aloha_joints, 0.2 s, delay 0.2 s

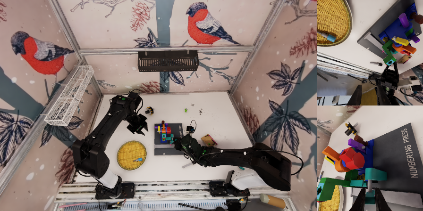R joints 55 81 29 17 20 61, 255 -38 98, 71 43 -56, 1 -79 -61, 12. L joints -20 92 89 -84 25 -65, 248 141 216, -11 -41 -90, 72 -66 21, 22. Camera -119 63 883, 64 0 -77, -2 -100 -1
[-0.346, 1.606, 1.553, -1.472, 0.442, -1.131, 0.25, 0.968, 1.419, 0.501, 0.297, 0.352, 1.057, 0.13]

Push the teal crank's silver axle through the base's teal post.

[-0.346, 1.606, 1.553, -1.472, 0.442, -1.131, 0.24, 0.936, 1.453, 0.520, 0.325, 0.336, 1.037, 0.09]
